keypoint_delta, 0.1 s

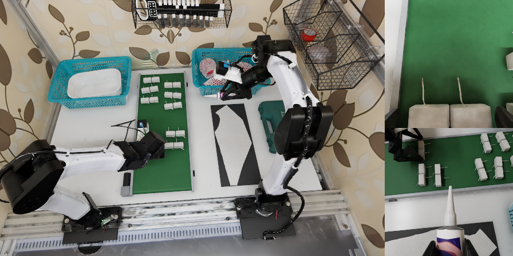R 109 606 508, -68 74 2, 4 1 100, 25. L -182 801 404, -5 77 64, 100 1 7, 94. Camera 851, 0 85 52, 100 0 0

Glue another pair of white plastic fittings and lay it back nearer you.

R500500500501500525499500475 L492462495526467518519499518
